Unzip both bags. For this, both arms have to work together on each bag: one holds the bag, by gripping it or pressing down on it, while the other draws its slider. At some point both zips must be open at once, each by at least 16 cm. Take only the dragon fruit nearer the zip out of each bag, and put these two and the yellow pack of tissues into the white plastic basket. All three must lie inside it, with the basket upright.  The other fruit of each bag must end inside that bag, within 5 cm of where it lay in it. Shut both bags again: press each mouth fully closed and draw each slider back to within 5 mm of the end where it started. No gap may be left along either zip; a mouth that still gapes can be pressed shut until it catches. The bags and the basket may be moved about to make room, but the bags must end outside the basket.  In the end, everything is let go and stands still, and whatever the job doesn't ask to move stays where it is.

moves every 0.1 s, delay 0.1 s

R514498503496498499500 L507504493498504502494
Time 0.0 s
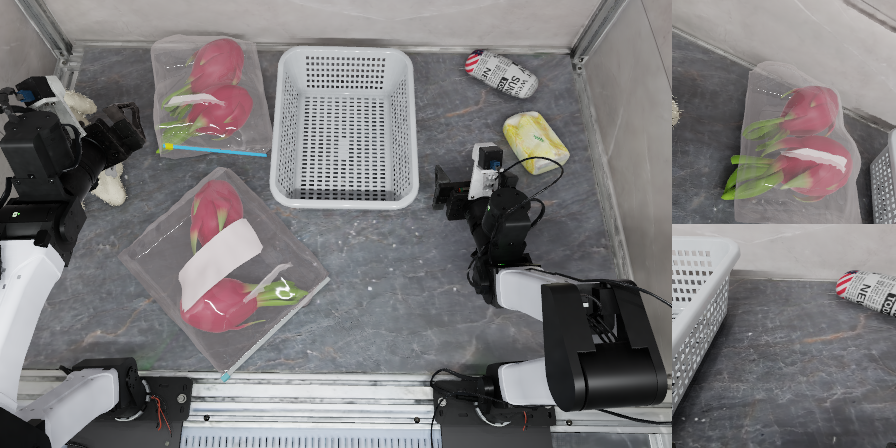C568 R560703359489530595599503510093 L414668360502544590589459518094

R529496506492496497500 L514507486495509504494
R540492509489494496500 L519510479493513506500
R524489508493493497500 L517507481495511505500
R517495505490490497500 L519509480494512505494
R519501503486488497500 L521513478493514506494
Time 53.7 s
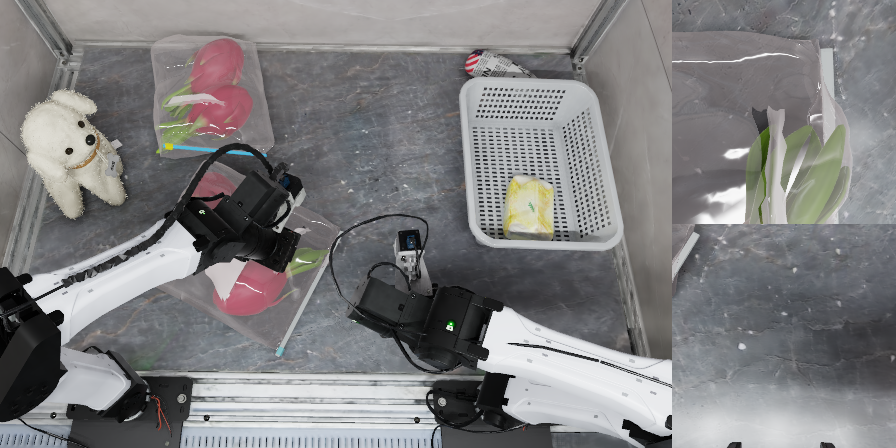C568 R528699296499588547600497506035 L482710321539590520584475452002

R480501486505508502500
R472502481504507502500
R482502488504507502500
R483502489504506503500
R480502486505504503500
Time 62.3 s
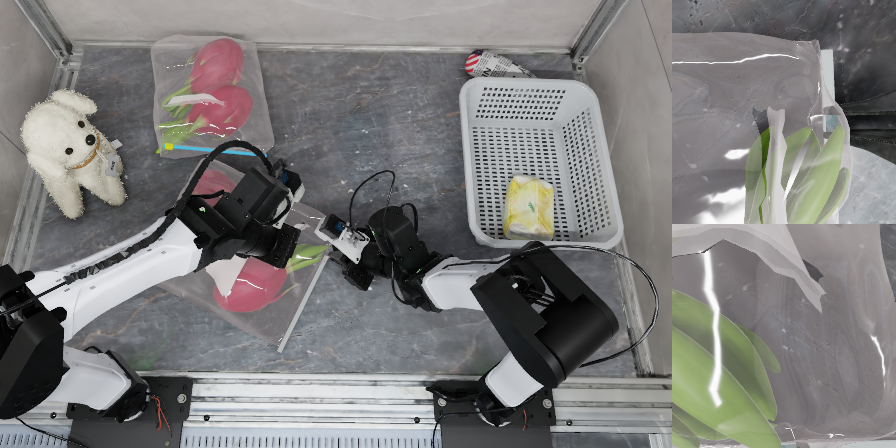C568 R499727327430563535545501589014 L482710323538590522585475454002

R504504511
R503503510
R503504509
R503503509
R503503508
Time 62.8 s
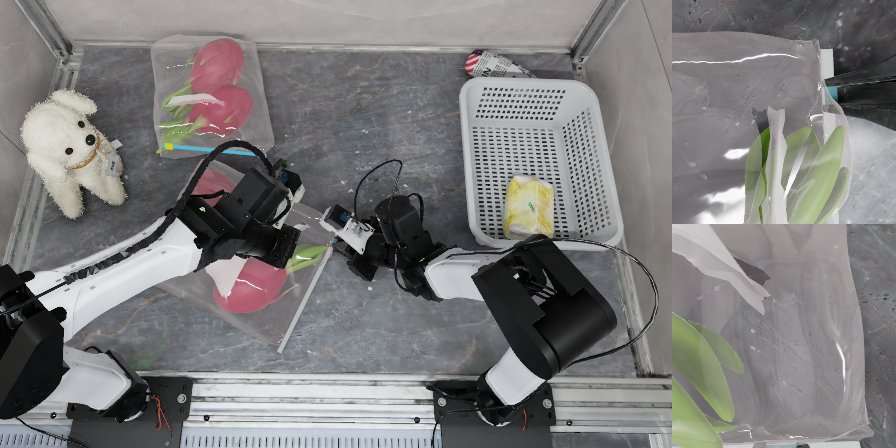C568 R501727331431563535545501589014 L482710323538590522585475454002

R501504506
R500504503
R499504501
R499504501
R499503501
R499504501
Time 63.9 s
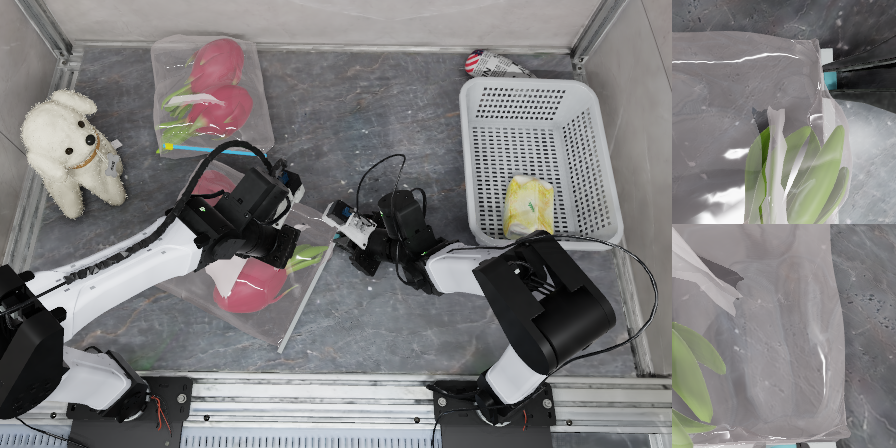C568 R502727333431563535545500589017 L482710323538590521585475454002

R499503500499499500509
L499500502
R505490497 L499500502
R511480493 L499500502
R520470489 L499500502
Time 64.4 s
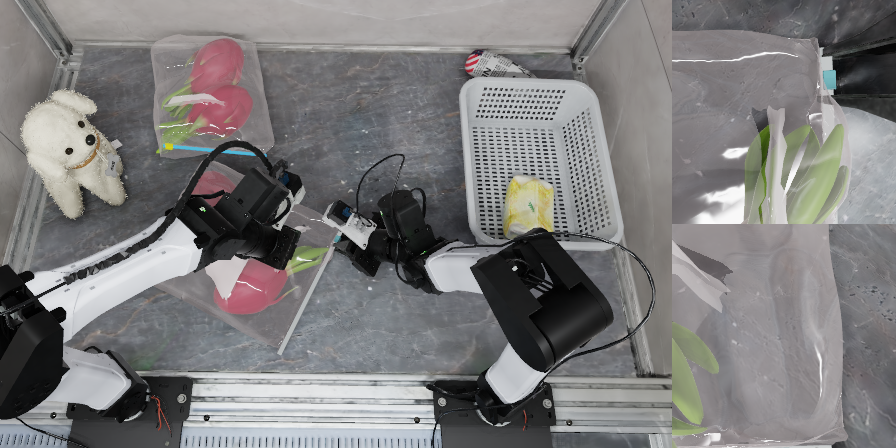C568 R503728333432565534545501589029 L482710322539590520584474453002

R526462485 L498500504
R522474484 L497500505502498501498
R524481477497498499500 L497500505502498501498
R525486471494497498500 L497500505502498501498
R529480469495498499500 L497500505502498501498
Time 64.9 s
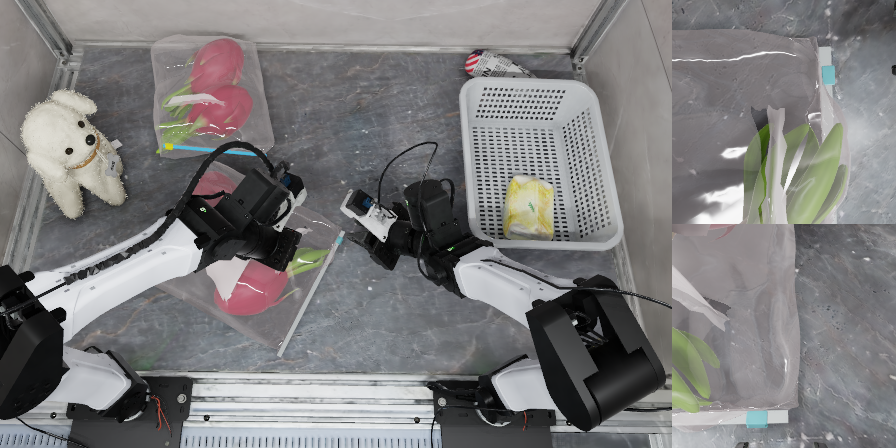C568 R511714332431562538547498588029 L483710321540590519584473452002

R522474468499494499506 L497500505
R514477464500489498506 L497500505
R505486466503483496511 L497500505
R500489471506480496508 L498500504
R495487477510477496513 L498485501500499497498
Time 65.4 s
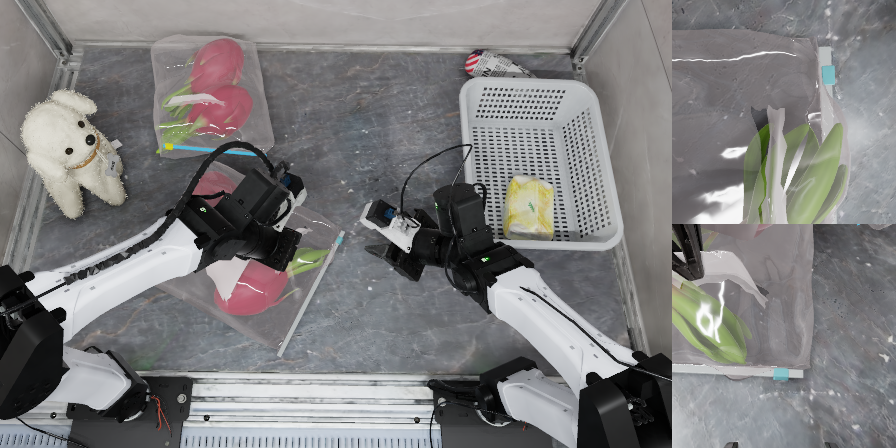C568 R517704323430562535539493592040 L483710321540590519584473452002

R493484479512476497509 L497470498498500493498
R490480479514475498513 L495456496496501489498
R488478477515475499509 L496444498495502485498
R487478475515475499513 L495440501495503483498
R485478474515474498509 L493441501495504482498
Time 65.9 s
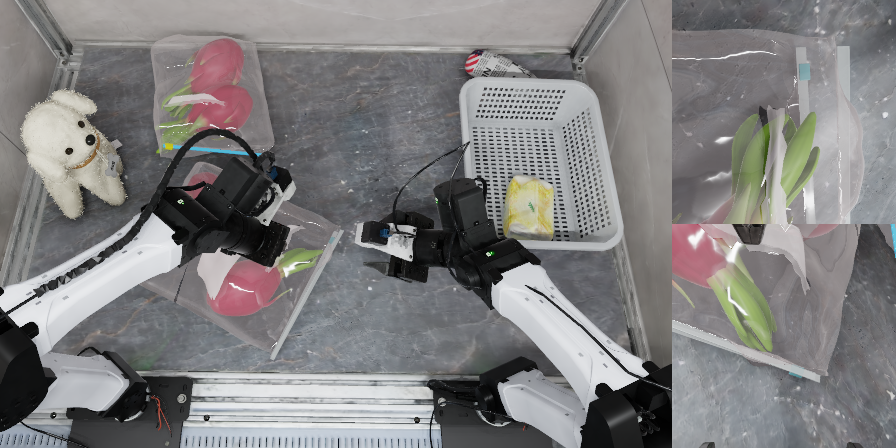C568 R515699319426562525514477596061 L479701320544588514582466454002

R485479474515474498513 L488445502495505482498
R486479474515475498509 L485447502495505482498
R488480473514475498513 L481450504495506481498
R488480473514475498509 L478452504496506481498
R489479474514475498513 L474456506496507481498
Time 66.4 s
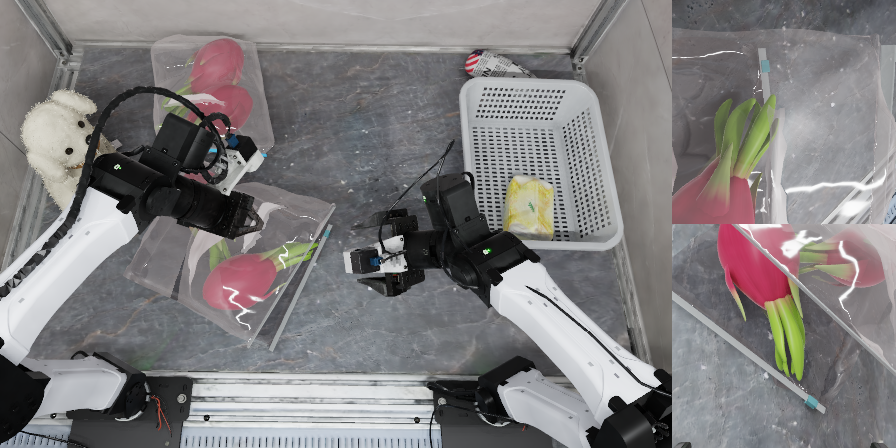C568 R509692313423562515485459590082 L470685323559580507575448458002

R489481473513475498509 L473461508496507481498
R481497478508481499505 L485472505497507485498
R473513483504488499500 L497482500499506490498
R479516488500494500500 L506486496502506493498
R480519495 L507486499502504494498
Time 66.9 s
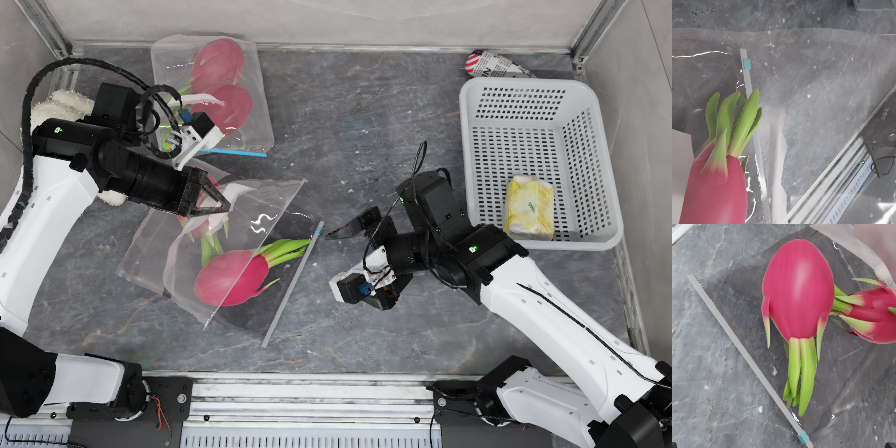C568 R501689307422563504462448577092 L460677326569572500566437461002

R481517499 L507486502503503494498
R479519499 L507486503503502494498
R486514498 L506487504503501494498
R489510500 L505490505503501496498
R490509499 L503493505503501497498
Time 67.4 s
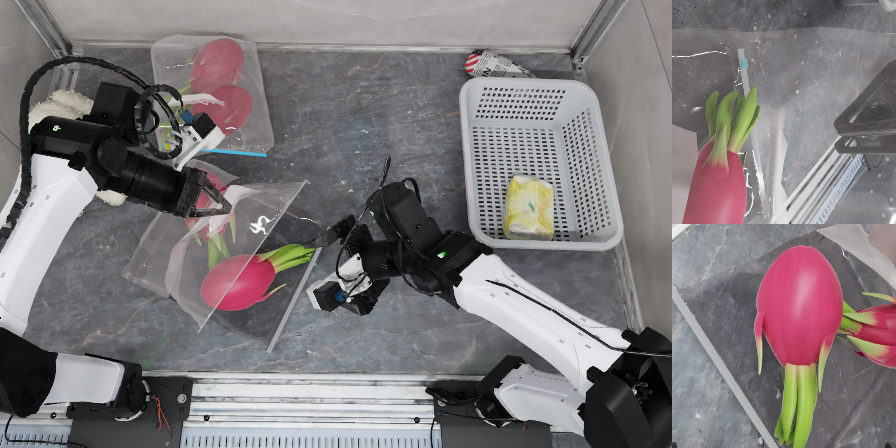C568 R494695307422563504461448576092 L461675325572570498563434460002

R489511497 L502496504503500499498
R491512496 L500499503
R493510496 L500499503
R494510496
R494510495
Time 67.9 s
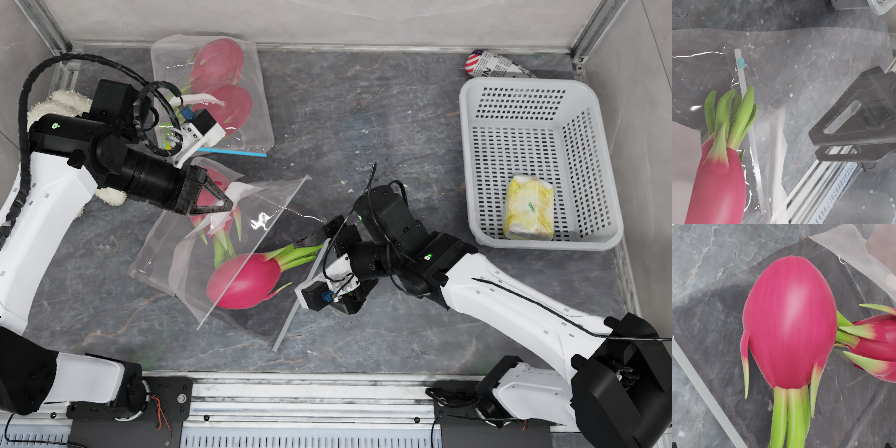C568 R490697307422562505462447576092 L462674325573569498562433459002

R494511495
R497509495
R499507495
R501505495
R501505494
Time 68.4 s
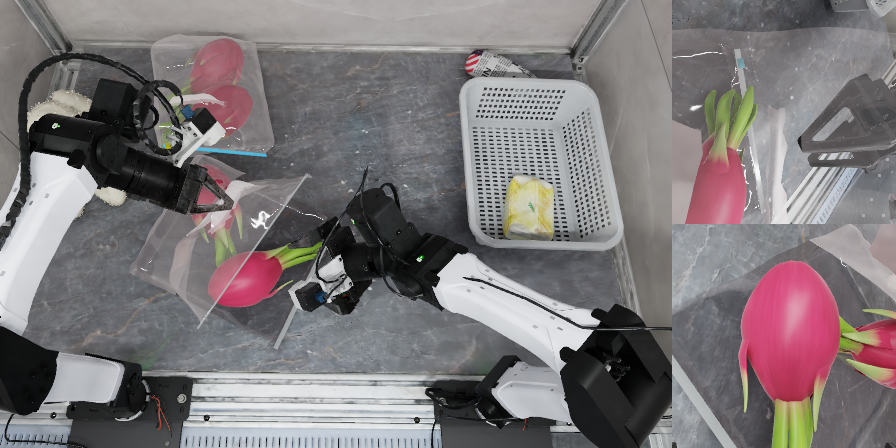C568 R488699308422562505462446576092 L462674326573568499562433458002

R502505494
R502506494
R502504495
R501501496
R500499498
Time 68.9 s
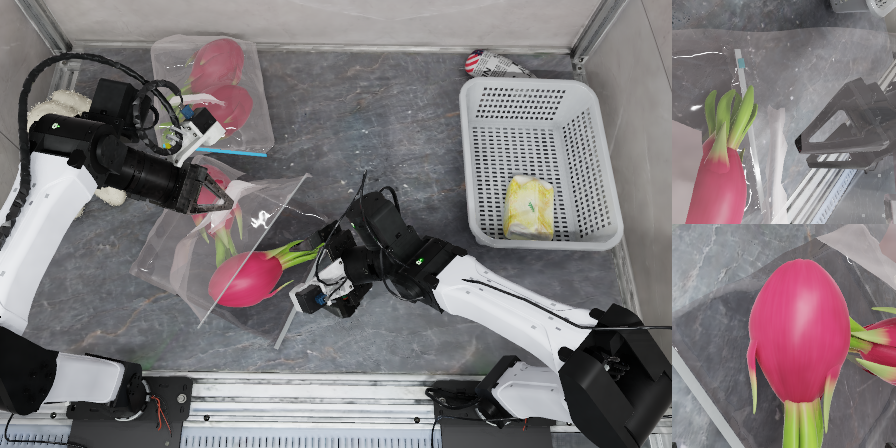C568 R488700307422563504462448577092 L462674326573568499562433458002

hold
R500498500
R500497500
R500497500
R500498500
hold
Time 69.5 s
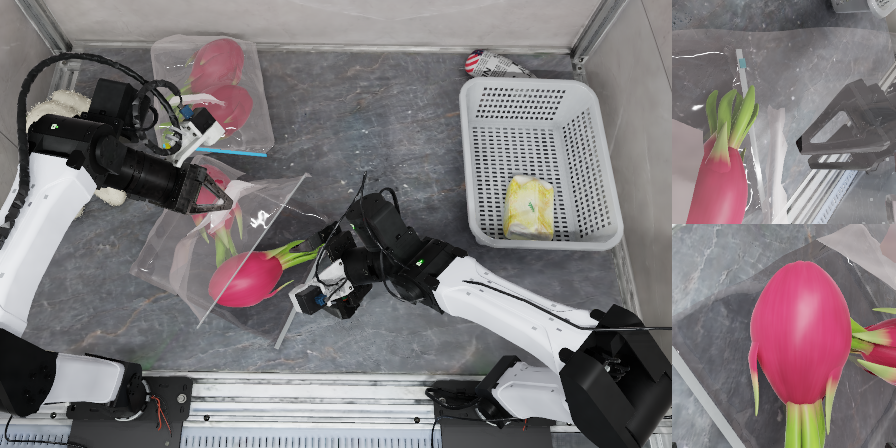C568 R488700306422563504463448577092 L462674326573569499562434458002

hold
hold
R493505503499498502500
R486510507498497504500
R480515510497496505500
R476517511496496506500
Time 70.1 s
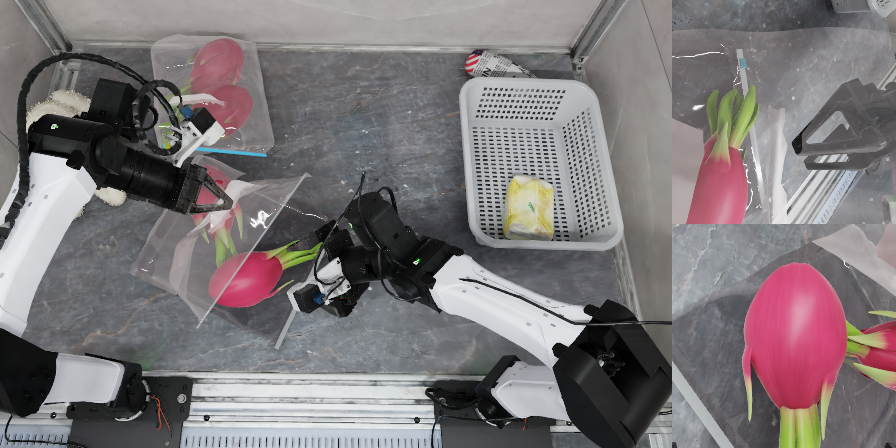C568 R486702307421562504463448577092 L462674326573569499562434458002

R474512512496495509500
R472506513497495511500
R468504510498496510500
R465503507500497508500
R464504504501498506500
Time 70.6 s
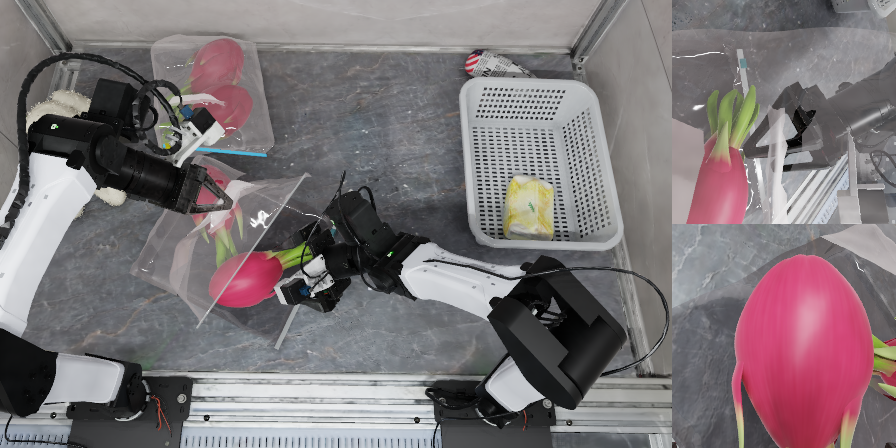C568 R479711310419558498462451578092 L462674326573569499562434458002

R465506502501499505500
R474504505501500503500
R478505508
R480504508
R481505507
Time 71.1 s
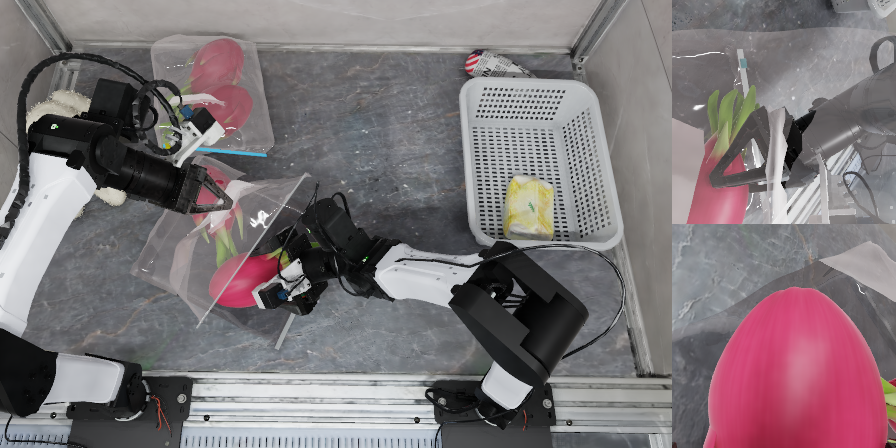C568 R469714309417555496462449577092 L462674326573569499562434458002

R484507505
R485506506
R487506505
R487506505
R488506504
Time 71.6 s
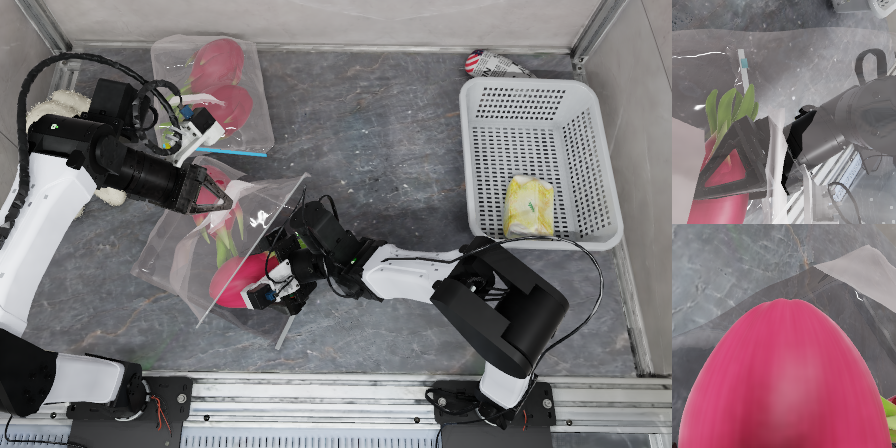C568 R465716310416555496463448577092 L462674326572569499562434458002

R488507504
R490506504
R492504505
R494503505499501500495
R494502505499501500495
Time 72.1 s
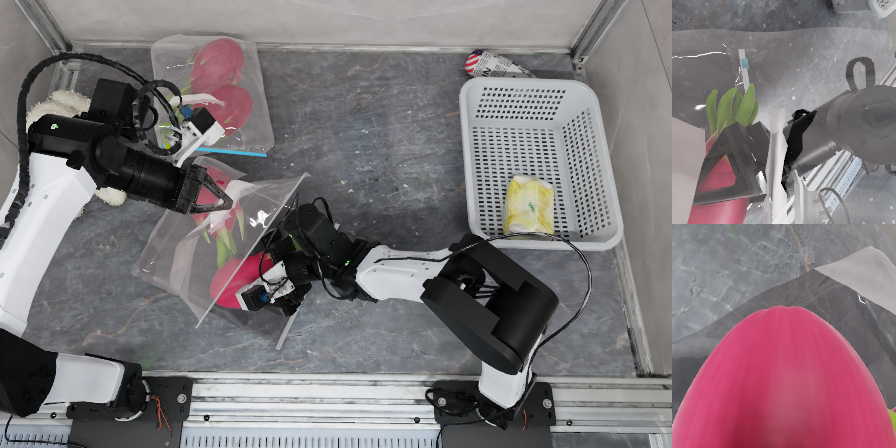C568 R463717310416555496463448577092 L462674326572569499562434458002

R495502505500501500492
R495503504500500500492
R496503503500500500492
R498503502500500500492
R500503500499500500495
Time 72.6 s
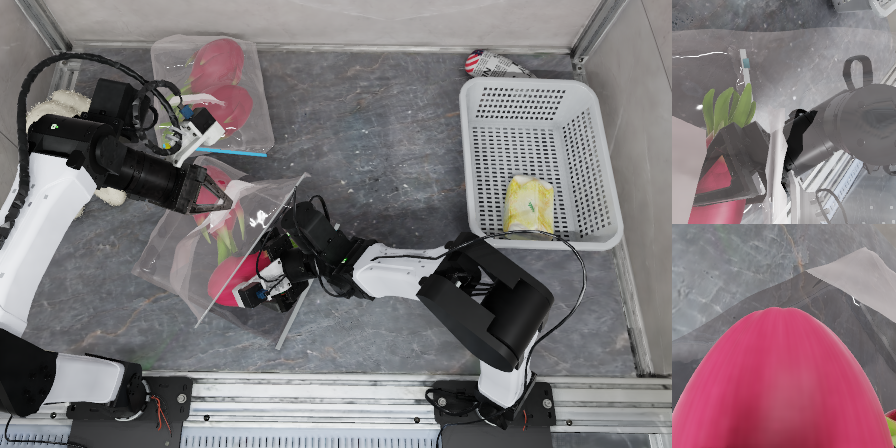C568 R461717311416554497463448577086 L462674326572569499562434458002

R501502500499500500495
R501502499499500499506
R501502499
R501502499
R501502499
R501502499
R502502499
R502502499
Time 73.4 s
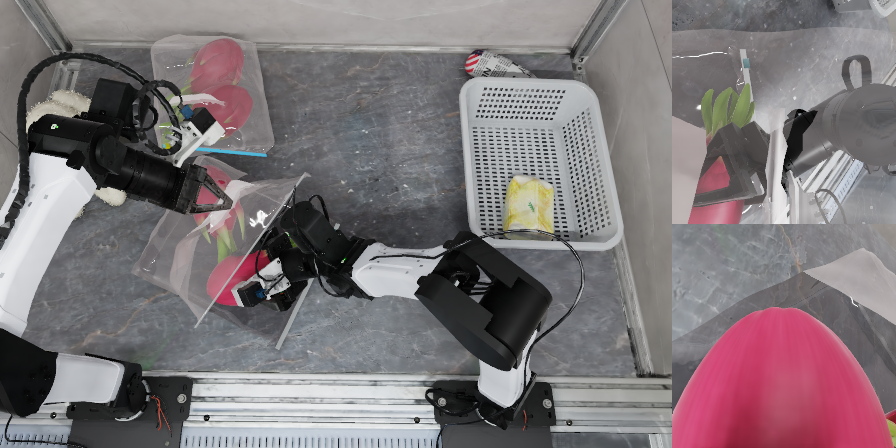C568 R461717311416554497464448577086 L462674326572569499562434457002

R501502499
R501502499
R501502499
R501502499
R502502499
R501502499
R501502499
R501502499
R501502499
R501502499
R501502499
R501502499
R501502499
R501502499
R501502499
R501502499
R501502499
R501502499
R501502499
hold
R507493500
R514485501
R526476501
R535469501
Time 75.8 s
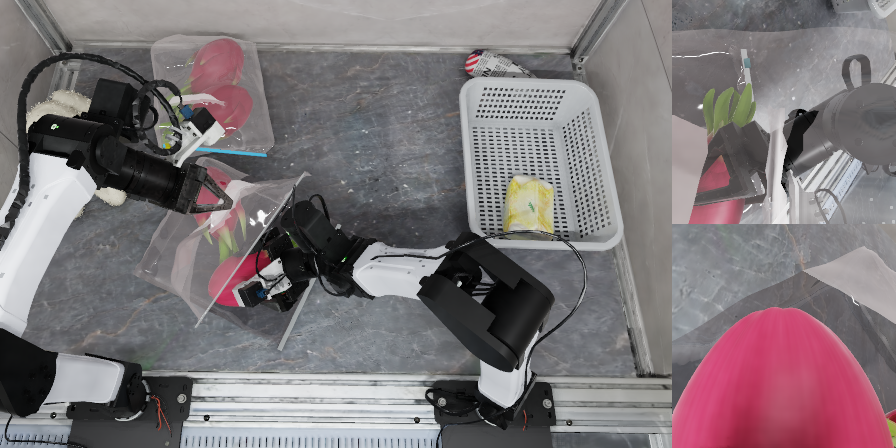C568 R463717310417556496462450578086 L462674326573568499562433458002

R538461504503500503500 L499502500
R535455506505499506500 L498503501
R528454505506497508500 L498503501
R528455505506496508500 L497503500
R530457504506496507500 L498503500
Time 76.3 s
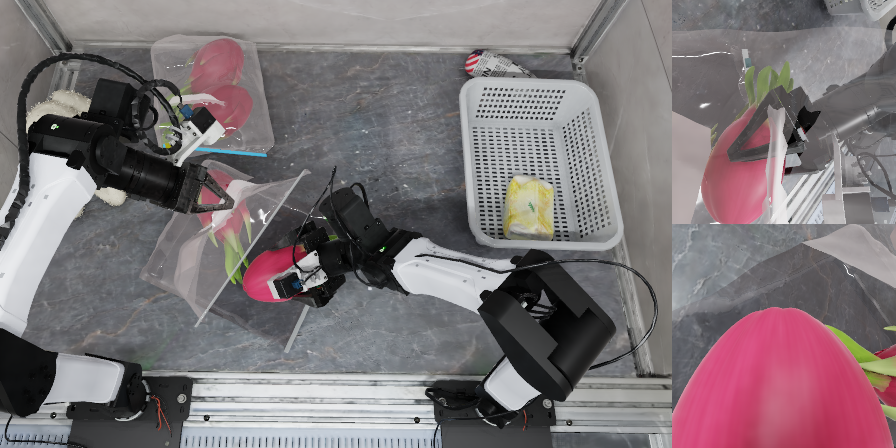C568 R479710311419559496463455581086 L463673326574567499561432459002

R529460503506496507500 L498503500
R530460505505498507500 L498503500
R531462507505499507500 L498502500
R527466508505499507500
R526467512504505508500
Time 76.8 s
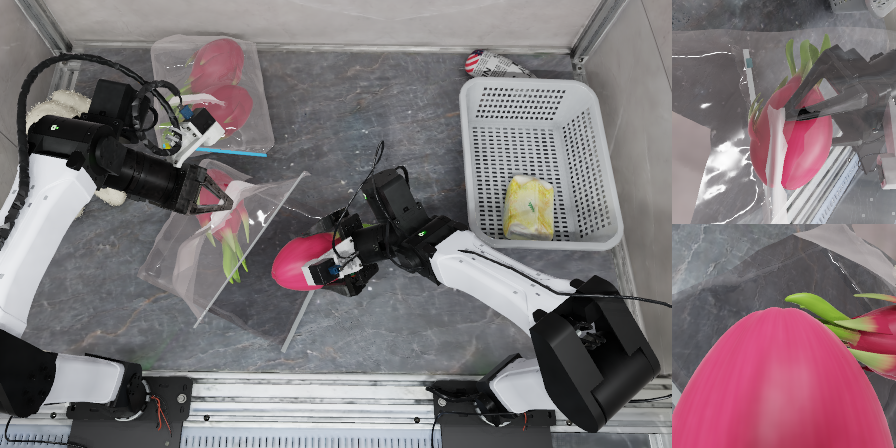C568 R492702314419558498466455583086 L462674326573568499562434458002

R525466515502511509500
R528465521501516510500
R530464525500518510500
R524467523501515509500
R525469523501515509500
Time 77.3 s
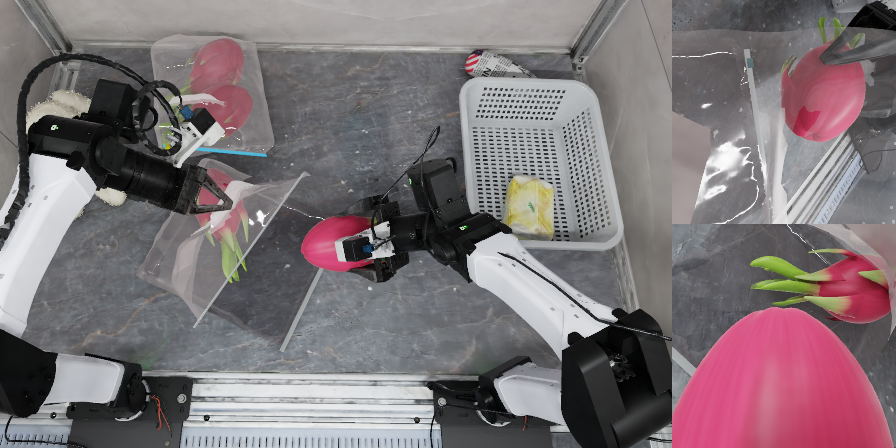C568 R505697321418556511483458589086 L462674326573569499562434458002

R526468523501516509500
R524469521502514509500
R525467523502515508500
R527467524501516508500
R524467522502514508500
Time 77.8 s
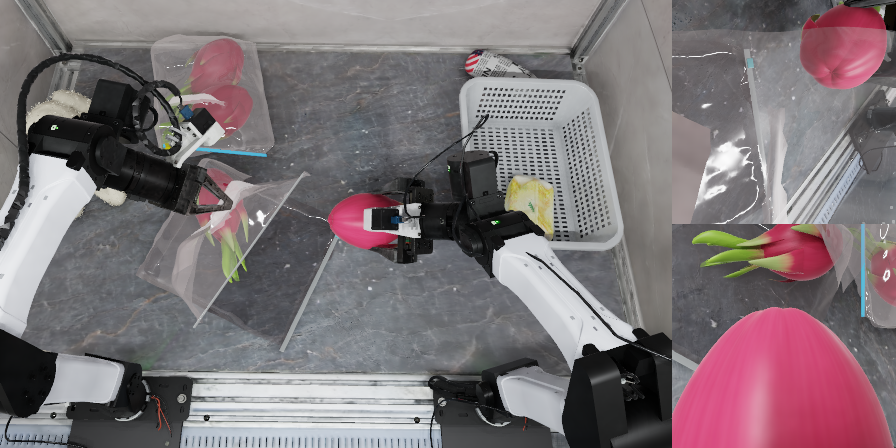C568 R517693329420554525505464593086 L462674326573569499562434458002

R525464525504515508500 L512505496502500503498
R527460528505516508500 L523510491503499507498
R524460527507514507500 L525511490503498507498
R526459529507515507500 L525515495504496508498
R528460530506517506500 L523521500505493510498
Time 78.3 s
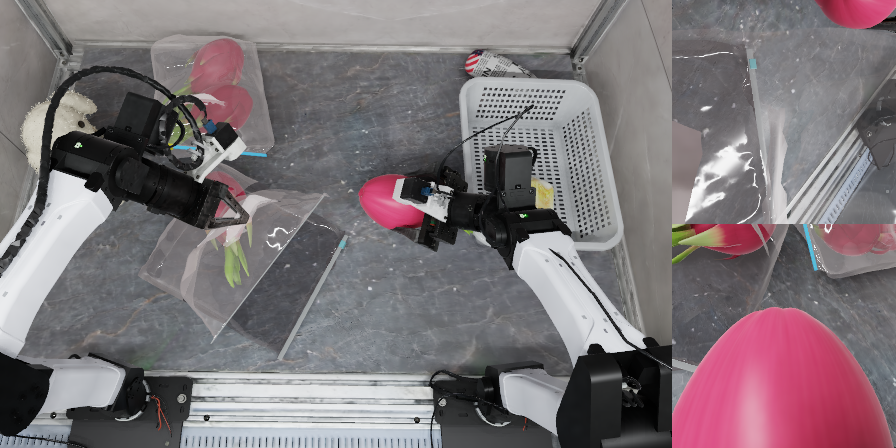C568 R528692336425554538527473592086 L469677321569573499564439453002

R526462528507515506500 L519521503504493509498
R527463530507517505500 L519526504505492510498
R529467531506519504500 L519530506506492511498
R524468528507516503500 L514525506505492509498
R528468532507518503500 L513529508506492510498
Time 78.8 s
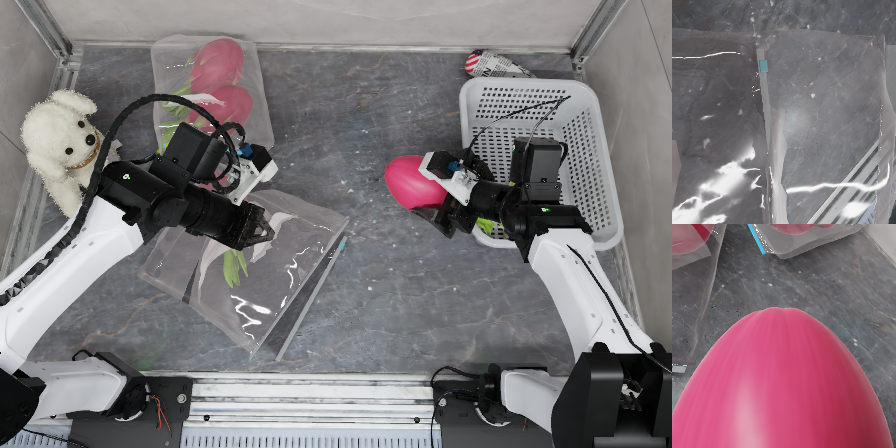C568 R539689343431554549547481586086 L477687317559581504572450451002

R531469535507520503500 L512534511506492511498
R527470532508518502500 L510531510505493509498
R530470534508519502500 L508536512505494510498
R533469536508521502500 L506539514506493511498
R529468533509518501500 L504533513505494509498
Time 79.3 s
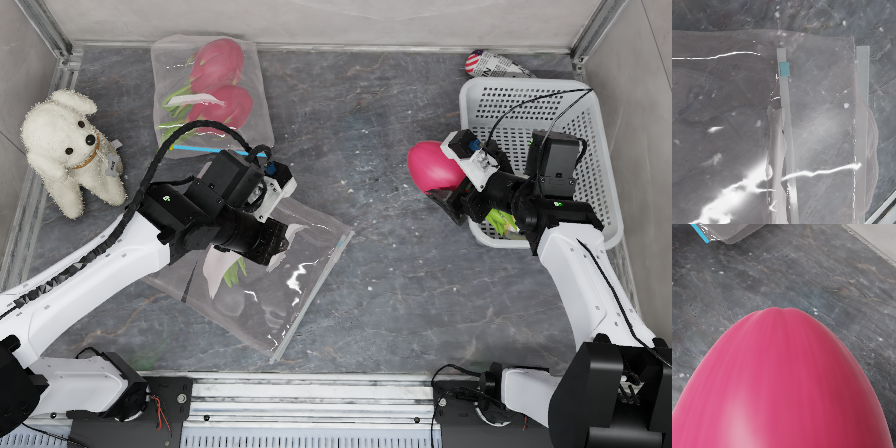C568 R548689349441556558565489575086 L481698318549586512578462451002

R532468535509520501500 L501532513505494509498
R534468536508522501500 L498529515505494508498
R542468541507525501500 L498523512504495507498
R545468543506527501500 L499516509503496505498
R546468543507528501500 L485508505502491503498
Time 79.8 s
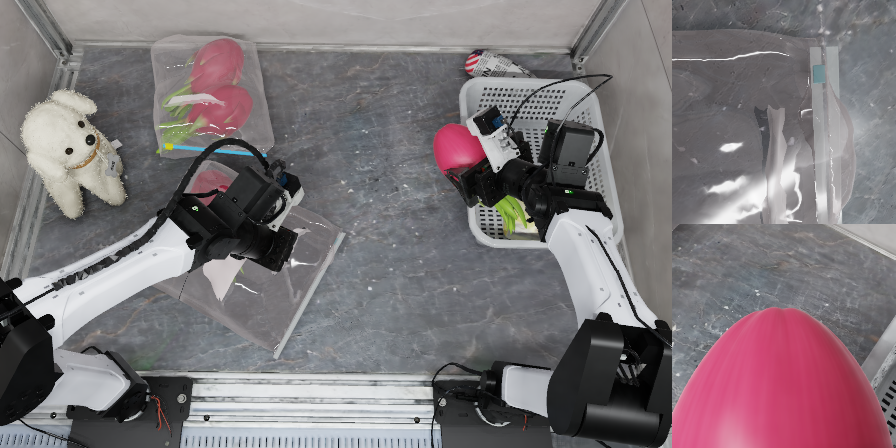C568 R559690357456560566582496558086 L482708320540590518583472451002

R546468542506528501500 L470506502501486502498
R535468533508521500500 L472504501501487501498
R533467531508521500500 L466499502501484500498
R531468528507523500500 L462500503500482501498
R526467525508519499500 L468501503500485501498
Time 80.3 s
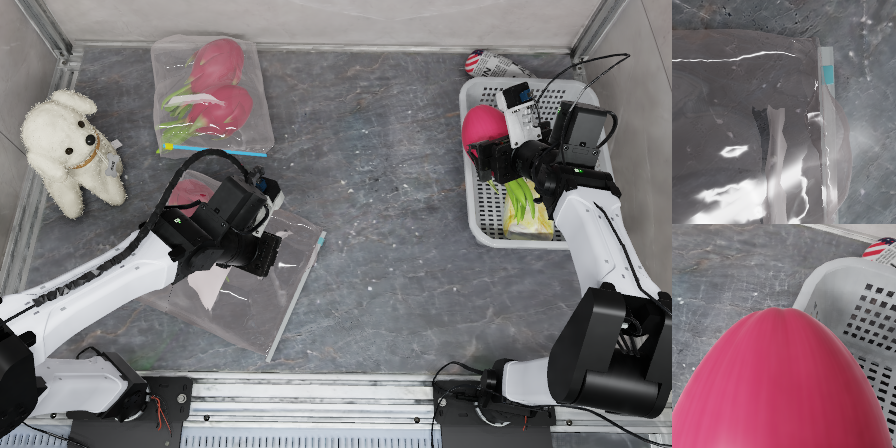C568 R570691366474565571594502534086 L473710319537590523588473460002

R528472526508519499500 L465500502500483501498
R530477527508518499500 L462501501500482501498
R526476525509515499500 L467501501500485502498
R525485526511510498500 L469501501500486502498
R524491527513507497500 L471501501500487502498
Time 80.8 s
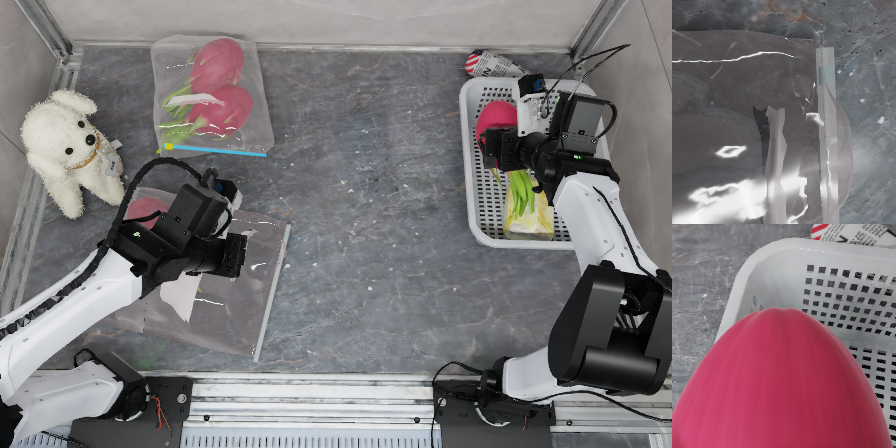C568 R577695370486570570599505515086 L461709319533590529593473477002

R525500531514505497500 L465503499500485502498
R522509528514503497500 L473502500500488502498
R518513525514502497500 L484502501500492502498
R513503523515501496500 L493502502499495502498
R510497524517500496500 L495502503499496502534
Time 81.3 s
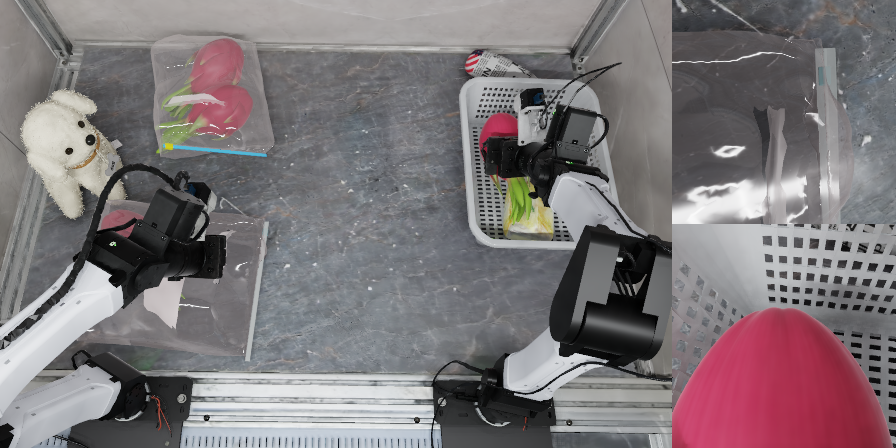C568 R583710373489572568599506510086 L453709318529590533596473487002

R509494524518500496500 L495502503499496502534
R509490523517500496500 L492488498500497502522
R508487521516500496500 L489474493499497501500
R508490517513501496500 L488460490
R508490513510501497500 L486452498
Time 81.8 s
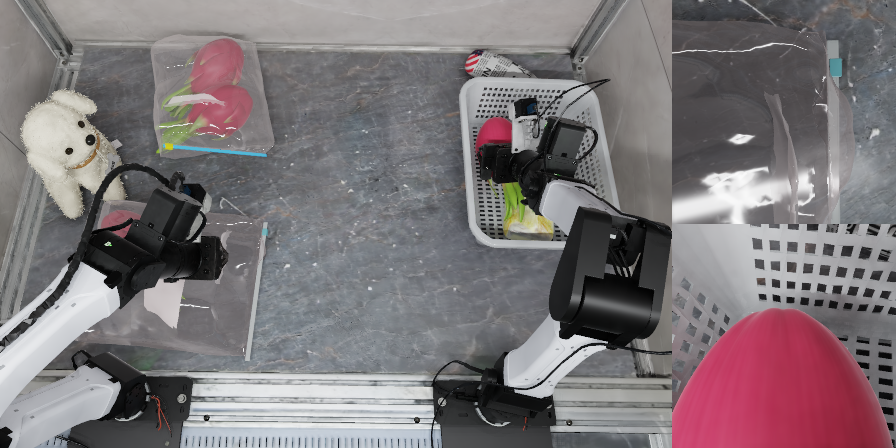C568 R583716376489567573599504511086 L450706317527590533596475490035

R507489510508501497500 L483455503
R507489508507501497500 L482464505
R507489507506501498514 L485474514497503501500
R507489507506501498508 L487483522497504501500
R507489507506501498505 L488487530497505501500
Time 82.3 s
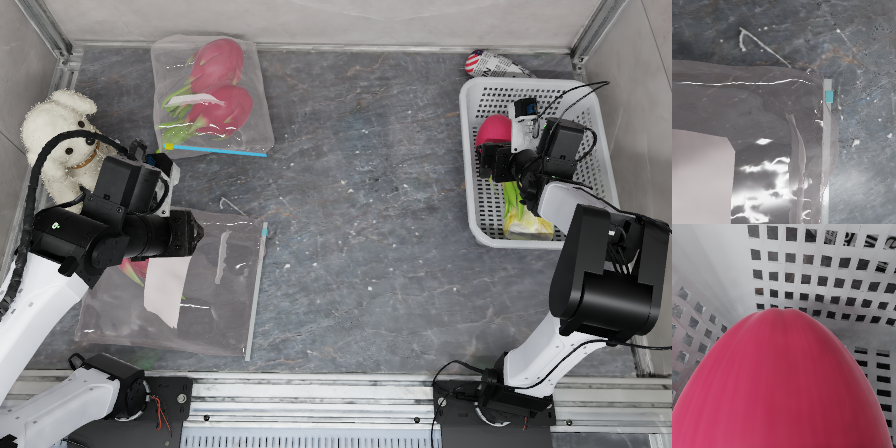C568 R583717377489566575599503512090 L443690322525590537597475495035

R508484501507501497500 L489487535499505500500
R507481494507501498500 L490484538500506499500
R506480487505501498500 L491484539501506498500
R505463487506500498500 L491486540501506498500
R503448490507499497500 L491488540501505498500
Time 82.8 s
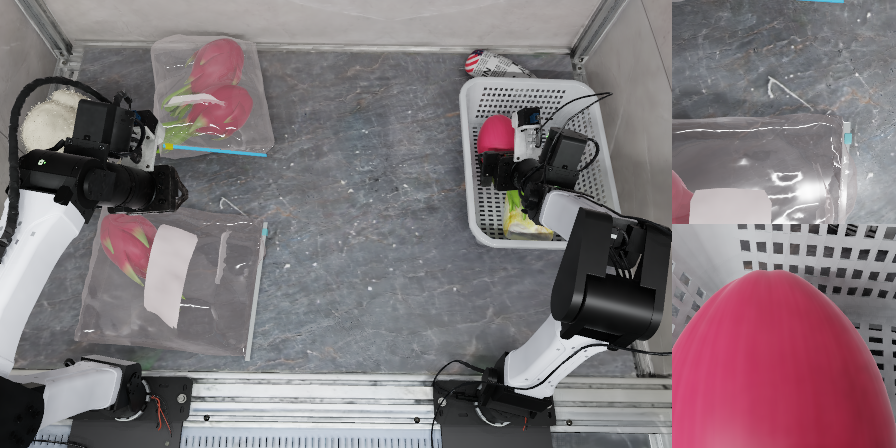C568 R585718373491566575600503509092 L437686337524591534597476495035

R502444489506499498500 L490490539501505499500
R496445488504498499500 L493492531503509499500
R491448489 L497494522505514499500
R488447491 L500495515506517498500
R482445494 L501494516508519498500
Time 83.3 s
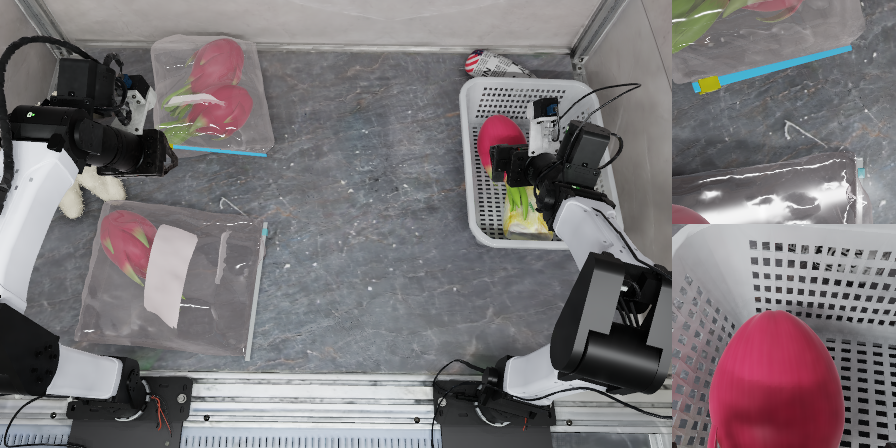C568 R586702368492563577600502509092 L432684350526590534597476489035

R477445494 L501494519509520498500
R473447494 L501494520510520498500
R483461495 L501494523511522498500
R492473496 L500493525513525498500
R499483497 L500493528514527498500
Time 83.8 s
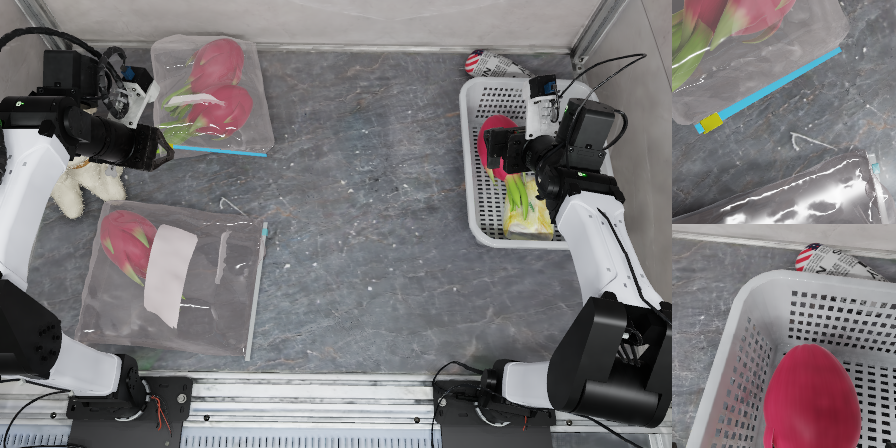C568 R578687367490562578599501512092 L430684355534588534592477468035

R499485499 L499494528515528498500
R499482501503502499500 L500495527515529498500
R499481502504501499500 L501495525515529497500
R498481502504501499500 L501496524514529497500
R499484502504500500500 L502496521514529497500
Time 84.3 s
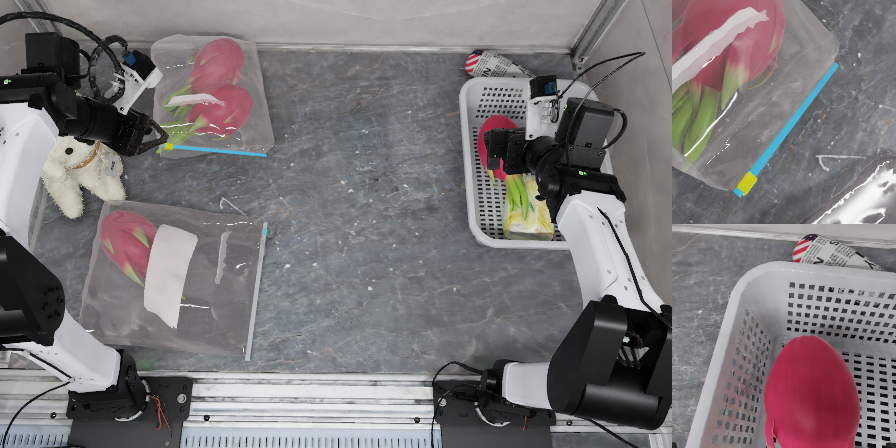C568 R578687366491564577599501510092 L427685365544583534578483440035

R499491501 L502497519513529497500
R500498500 L502498518513529497500
L502498517512529496500
L502499516512529496500
L502499513511528496500
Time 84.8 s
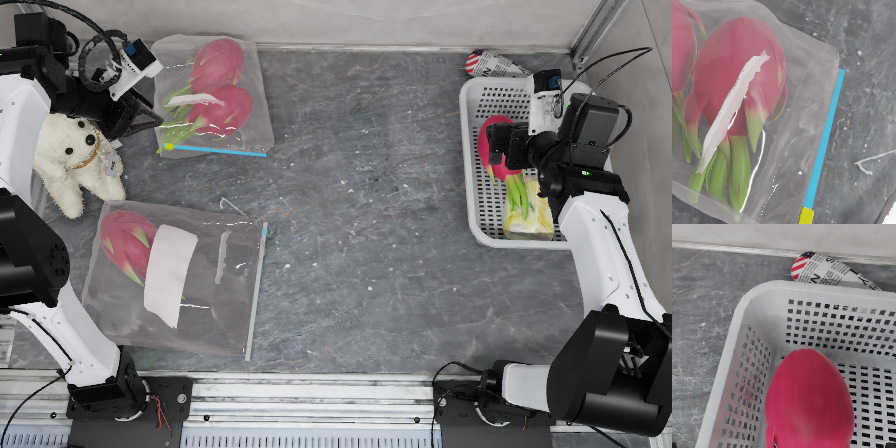C568 R578683367492561579599500510092 L425685374554578531556495417035

L503499509509525496500
L504499505507521495500
L506499500504515495500
L506499499503513494500
L505499501503513494500
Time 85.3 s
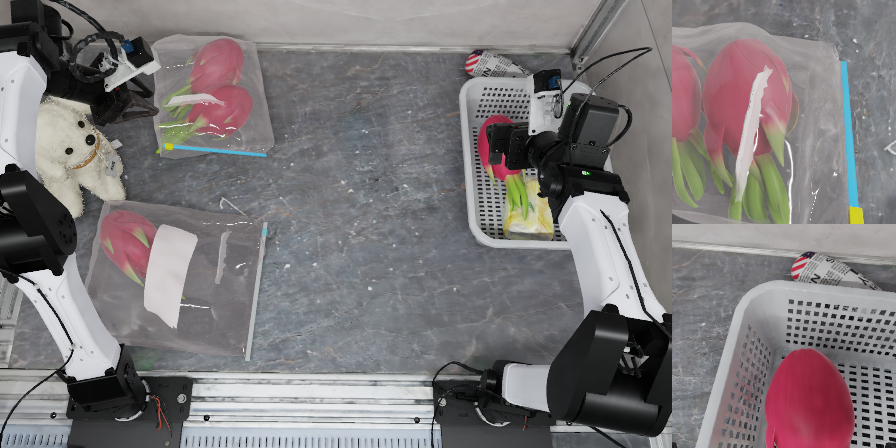C568 R578683367492561579599500510092 L423685379560576526534505406035

L503499505504513494500
L503502504503513495500
L504502501501511495500
L506501497500508494500
L506500495499505494500
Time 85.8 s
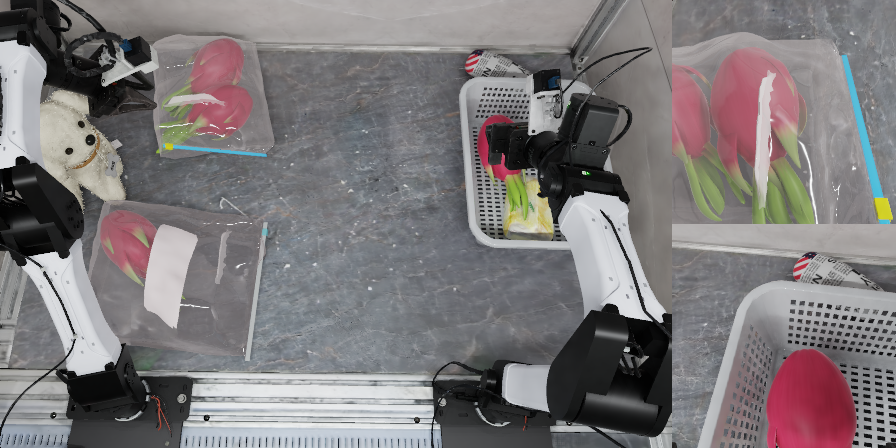C568 R578683367491561579599501511092 L422685383563575522521511403035

L506500494498503494500
L505500495498502494500
L505500496498502494500
L505500497498501494500
L504500498498501495500
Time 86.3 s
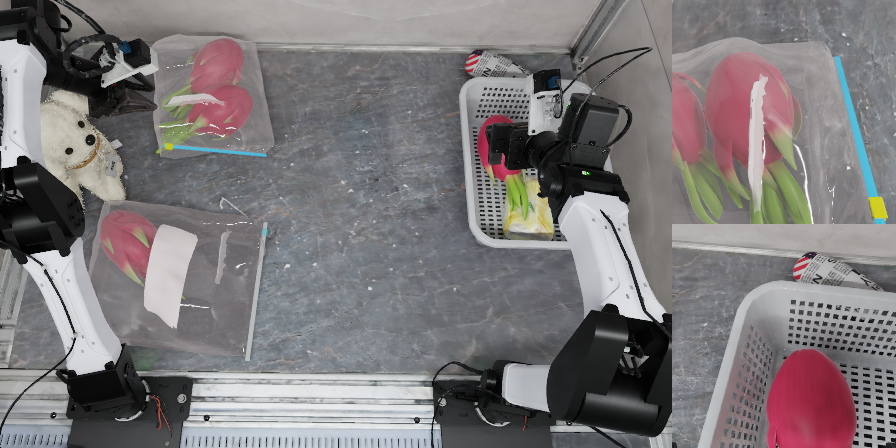C568 R578683367491561579599501511092 L423685382565574520518511402035

L503501499498501496500
L502502500
hold
hold
L500498500
